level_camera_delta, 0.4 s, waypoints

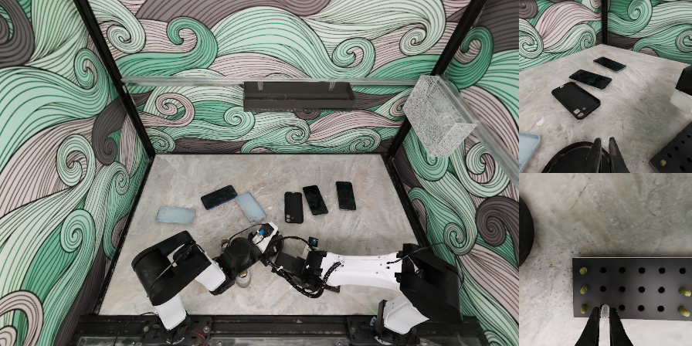R 145 868 296, 7 92 38, 95 5 -30, 10. L 61 795 392, 74 22 63, 65 1 -76, 9. Camera 908, 0 77 64, 100 0 0

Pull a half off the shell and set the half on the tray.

R511505506505502494497 L500501500500500500498
